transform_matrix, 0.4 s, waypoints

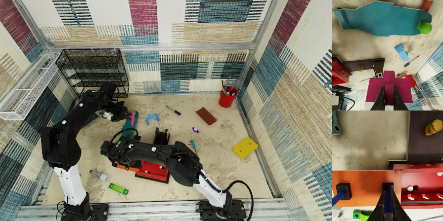R 210 93 77, 25 -7 -97, -24 -97 1, 10. L 420 132 172, 17 -49 -85, 97 -8 24, 11. Camera -122 -65 881, 63 0 -77, -3 -100 -2
right matrix: 0.938 -0.244 0.247 0.210 -0.234 -0.970 -0.067 0.093 0.256 0.005 -0.967 0.077; gripper: 0.010
left matrix: 0.185 0.968 0.171 0.420 0.868 -0.079 -0.490 0.132 -0.461 0.240 -0.854 0.172; gripper: 0.011

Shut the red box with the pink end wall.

right matrix: 0.939 -0.251 0.237 0.206 -0.239 -0.968 -0.079 0.083 0.249 0.018 -0.968 0.078; gripper: 0.000
left matrix: 0.187 0.967 0.174 0.420 0.868 -0.079 -0.490 0.131 -0.460 0.243 -0.854 0.173; gripper: 0.000
